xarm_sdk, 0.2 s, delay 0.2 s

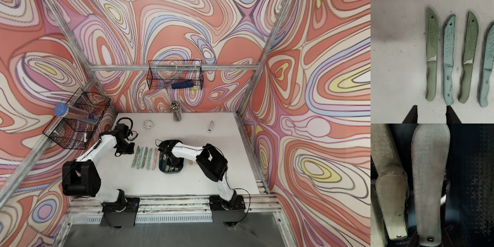R 215 -9 39, 0 -3 -100, -17 -99 3, 21. L 288 296 108, 13 -1 -99, -1 -100 1, 28. Camera -120 -68 896, 64 0 -77, -1 -100 -1
right.set_servo_cartesian([215.0, -8.6, 39.3, 178.2, -0.4, -9.6])
right.set_gripper_position(191)
left.set_servo_cartesian([288.1, 296.1, 108.0, 179.7, -7.3, -0.4])
left.set_gripper_position(259)

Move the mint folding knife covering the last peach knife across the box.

right.set_servo_cartesian([215.3, -3.7, 33.6, 179.4, -1.3, -10.1])
right.set_gripper_position(0)
left.set_servo_cartesian([288.3, 296.0, 108.0, 179.6, -7.3, -0.4])
left.set_gripper_position(255)
